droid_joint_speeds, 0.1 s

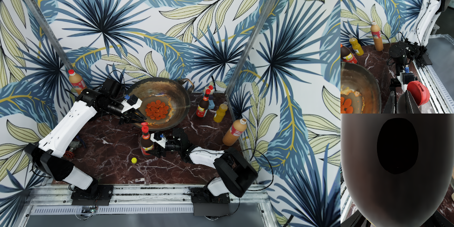R joints 40 83 29 35 -43 -14, 204 23 159, 7 97 -24, 100 -7 0, 66. L joints -24 89 98 -72 63 60, 238 39 350, -17 -90 -40, -98 17 4, 14. Camera -128 -67 902, 59 -2 -81, 2 -100 4

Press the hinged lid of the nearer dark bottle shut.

[0.01, -0.03, 0.01, -0.03, 0.02, -0.01, 0.72, -0.14, -0.32, -0.35, 0.30, -0.08, -0.24, 0.85]
